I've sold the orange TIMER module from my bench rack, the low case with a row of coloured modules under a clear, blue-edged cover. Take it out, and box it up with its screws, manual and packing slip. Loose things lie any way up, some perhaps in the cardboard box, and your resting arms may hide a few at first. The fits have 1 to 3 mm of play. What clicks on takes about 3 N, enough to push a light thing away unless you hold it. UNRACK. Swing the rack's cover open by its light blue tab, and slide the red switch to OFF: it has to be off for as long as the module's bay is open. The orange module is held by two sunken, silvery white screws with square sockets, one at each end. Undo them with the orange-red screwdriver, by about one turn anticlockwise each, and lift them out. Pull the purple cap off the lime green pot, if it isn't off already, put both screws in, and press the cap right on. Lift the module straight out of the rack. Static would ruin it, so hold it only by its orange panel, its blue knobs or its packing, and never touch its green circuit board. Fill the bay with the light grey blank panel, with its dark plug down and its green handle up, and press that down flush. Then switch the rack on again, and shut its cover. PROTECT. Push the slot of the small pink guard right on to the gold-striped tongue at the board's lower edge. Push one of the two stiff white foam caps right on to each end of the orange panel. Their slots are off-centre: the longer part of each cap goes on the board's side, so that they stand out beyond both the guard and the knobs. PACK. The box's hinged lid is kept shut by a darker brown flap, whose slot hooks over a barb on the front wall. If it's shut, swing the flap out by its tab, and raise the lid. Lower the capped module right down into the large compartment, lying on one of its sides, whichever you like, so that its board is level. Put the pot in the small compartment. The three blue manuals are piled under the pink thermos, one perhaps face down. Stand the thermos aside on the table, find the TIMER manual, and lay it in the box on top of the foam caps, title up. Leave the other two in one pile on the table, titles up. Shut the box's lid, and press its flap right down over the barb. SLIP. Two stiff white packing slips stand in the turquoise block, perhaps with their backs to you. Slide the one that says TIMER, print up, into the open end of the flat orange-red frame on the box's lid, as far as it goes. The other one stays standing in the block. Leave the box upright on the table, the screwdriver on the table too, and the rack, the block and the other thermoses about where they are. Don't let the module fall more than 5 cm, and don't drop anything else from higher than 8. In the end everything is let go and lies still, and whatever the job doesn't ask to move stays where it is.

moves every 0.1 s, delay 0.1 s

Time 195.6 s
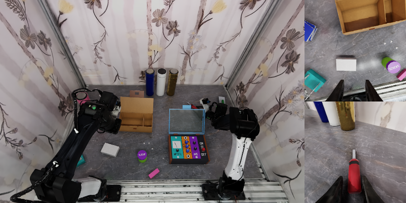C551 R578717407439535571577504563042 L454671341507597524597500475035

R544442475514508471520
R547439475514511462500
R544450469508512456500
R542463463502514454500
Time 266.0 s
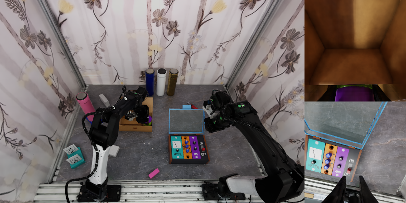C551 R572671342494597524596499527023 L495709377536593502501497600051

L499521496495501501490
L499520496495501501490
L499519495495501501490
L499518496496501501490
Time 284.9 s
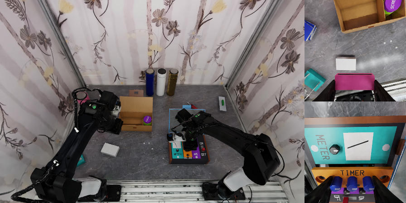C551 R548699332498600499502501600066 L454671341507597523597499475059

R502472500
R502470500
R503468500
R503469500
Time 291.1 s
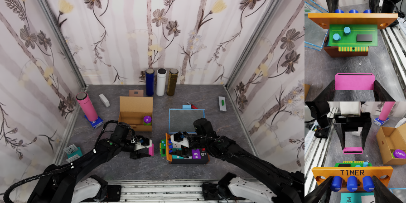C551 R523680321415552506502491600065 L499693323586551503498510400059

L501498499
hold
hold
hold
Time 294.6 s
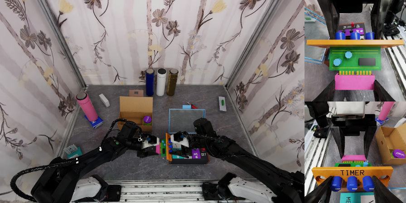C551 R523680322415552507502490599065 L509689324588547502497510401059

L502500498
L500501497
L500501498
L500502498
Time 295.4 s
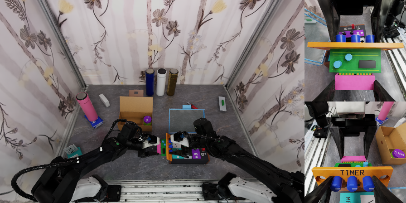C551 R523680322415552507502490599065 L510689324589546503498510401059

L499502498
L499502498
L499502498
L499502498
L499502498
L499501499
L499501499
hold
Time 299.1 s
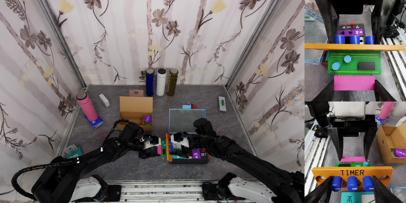C551 R522679322414551507502489599065 L511690323588548502498508400071

R502503499
R502504498
R503504498
R503504498 L495498500
R502504498 L491496500
R502504499 L481491499
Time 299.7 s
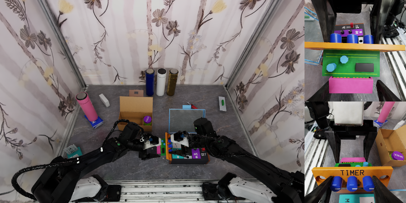C551 R522679322414550507502489599065 L510689323588548502498507400071

R503504499 L473486498
R503504499 L474486498
R502504499 L480488497501503499500
R502504498 L490492497501504499500
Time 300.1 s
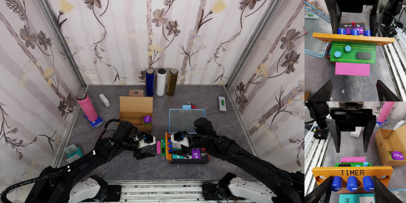C551 R522679322414551507502489599065 L503686323587549503501506400071

R501504498 L495494498502503499500
R501503499 L498494500503503499500
R501502499 L499493502503502498500
L499492503504501498500
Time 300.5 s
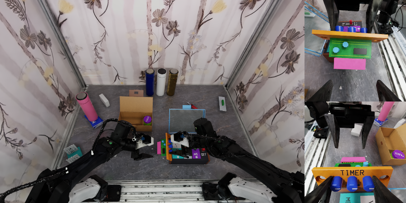C551 R523680322415552507502490599065 L502687321587549501498504400071

L500493504504501498500
L500493504503501498500
L500495503
L500498501
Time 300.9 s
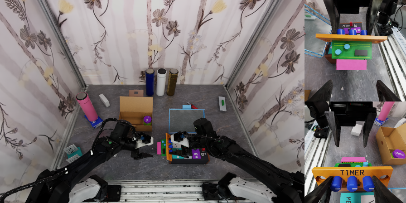C551 R523680322415552507502490599065 L502685322588548501498507400071

hold
hold
hold
hold
L488505510501494505479
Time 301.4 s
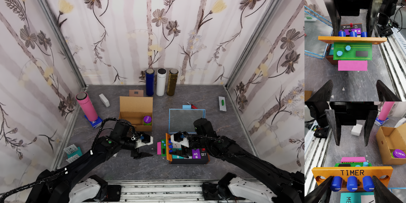C551 R523680321415552507502490599065 L502685322588548501497507400071

L476509519503489509479
L456512532503480516488
L443512539503475521500
L436509540498470523500
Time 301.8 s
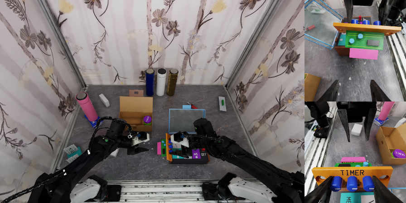C551 R523680321415552507502490600065 L494686329583554513510509401051

L434508536493467523500
L437505531487465519500
L441502528483463514500
L447501527480460509500
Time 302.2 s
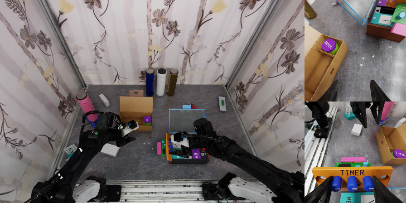C551 R523680321415552507502490600065 L473684344562569538543510410051

L451502527479458505500
L454503528479457502500
L455503530479456501500
L456506533479455501500
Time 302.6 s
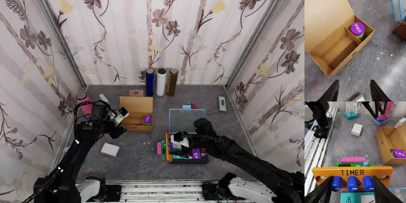C551 R523680321415552507502490600065 L461682353546576545571499429051

L456510534479455502500
L455519537477457507500
L454526538475460512500
L457518542473466519500
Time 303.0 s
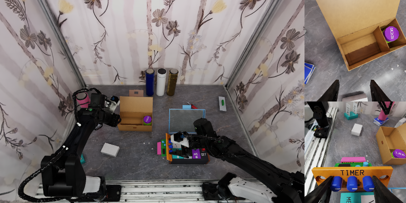C551 R523680321415552507502490600065 L449685368524588542594490467051

L459508542471471524500
L463490545478473524500
L467481541483474522500
L468497536489478521500
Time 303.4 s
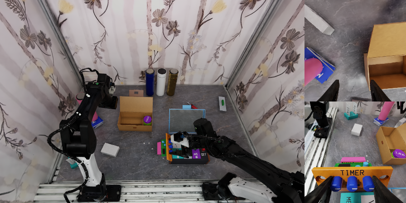C551 R523680321415552507502490600065 L439681391499595530600503492051

L467515537493483520500
L467542533494490521500
L468555536496496521500
L471553533498500519500
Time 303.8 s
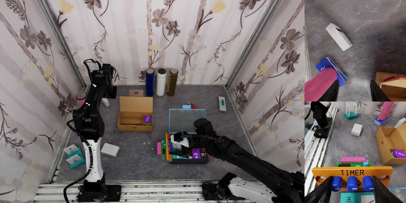C551 R523680321415552507502490600065 L433685404484595527599516502051

L474542534502502518500
L481522525503502514500
L485508516504500511500
L488501509502499508500
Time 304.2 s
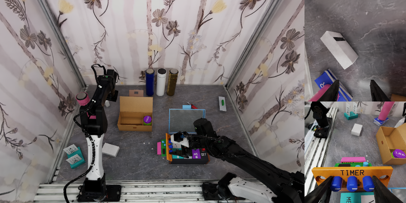C551 R523680321415552507502490600065 L428698412474593527596527499051

L490502505501499507500
L491503502500499506500
L491506500499498506500
L493507499498498505500
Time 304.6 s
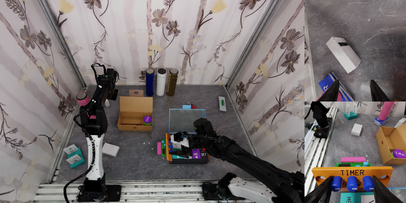C551 R523680321415552507502490600065 L427697414471591530595530500051

L495508498498499503500
L497507498
L499503499
hold
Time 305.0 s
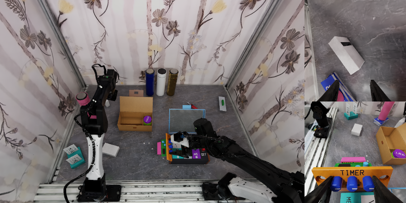C551 R523680321415552507502490600065 L426698414468590529594533500051

L500502499
L501502499
L501502499
L501502499
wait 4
L500501499504492497500
L500500498508484494500
L499497498513474490500
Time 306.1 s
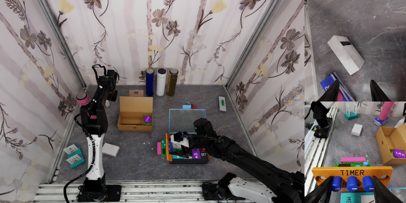C551 R523680321415552507502490600065 L426702412468591526595532504051

L498487502519467488500
L498477505525463486500
L498470506528460485500
L498466507528462486500
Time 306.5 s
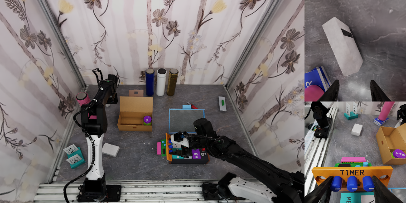C551 R523680321415552507502490600065 L425707410468591526591522536051

L498466509526465487500
L499470508520475491500
L499474507515484494500
L499475505511491497500
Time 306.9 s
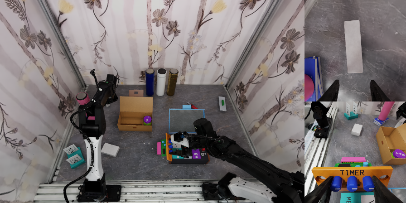C551 R523680321415552507502490600065 L425705411468589531580508560051

L499474504509494498500
L499473503508496499500
L499473503507497499500
L499475503506498500500
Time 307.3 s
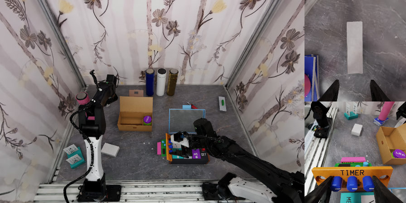C551 R523680321415552507502490600066 L425703412468589534576503564051

L499484502504499500500
L499495501
hold
L499502501
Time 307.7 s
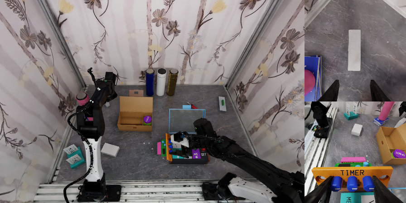C551 R523680321415552507502490600066 L425698412468587537576500565051

L499502501
L499502501
hold
L499502501
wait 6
L500503500
L500503500
L500503500
L500503500
L500503499
L500503499
L499506500
L498508501
L495514504
L494517506
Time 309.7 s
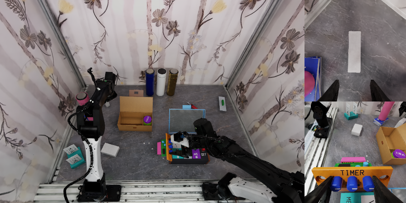C551 R523680321415552507502490600066 L424699413468587537575500566051

L493520508
L494519508
L496514506
L497510506
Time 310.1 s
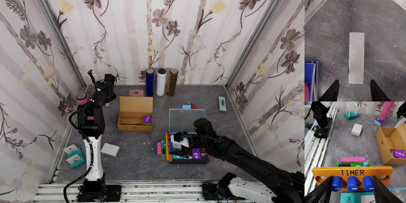C551 R523680321415552507502490600066 L421706415467587536575501566051

L498507506
L499509505
L499510504
L500508504
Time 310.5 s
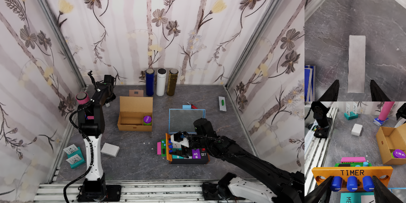C551 R523680321415552507502490600066 L420708416467587536575501566051

L500507504
L499507504500502499500
L500505504
L501503503
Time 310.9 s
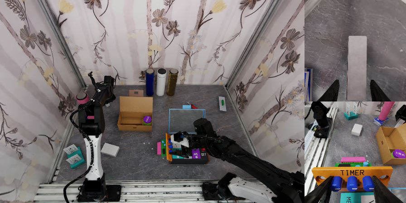C551 R523680321415552507502490600066 L419710417467587536575502566051

L502501502
L503500502
L503500501
L503500501
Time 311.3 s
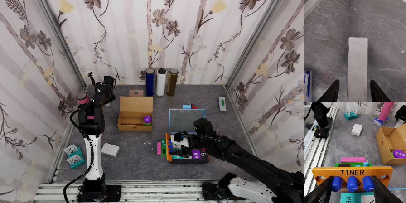C551 R523680321415552507502490600066 L419710417467587536575502566051

L503500501
L503500501
L502500501
hold
hold
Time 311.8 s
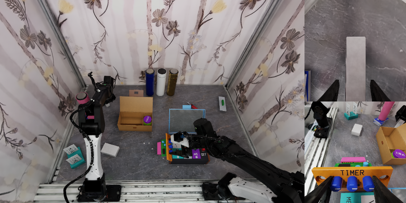C551 R523680321415552507502490600066 L420710417468587537576501565051

hold
hold
R501500502494504500490 L500500500500500500466
R501500503488508500490 L500500499500500500466
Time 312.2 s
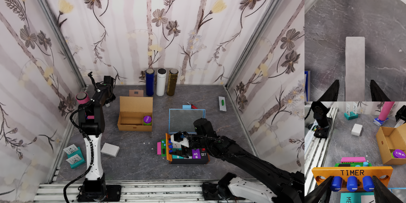C551 R523680321415552507502490600066 L420710417468587537576500565043

R502500505478514499490 L501489498501501500482
R503499507469519498490 L502478496501502501491
R504499510464522497490 L509458483505510502491
R505496511461524497490 L516438469509517504491
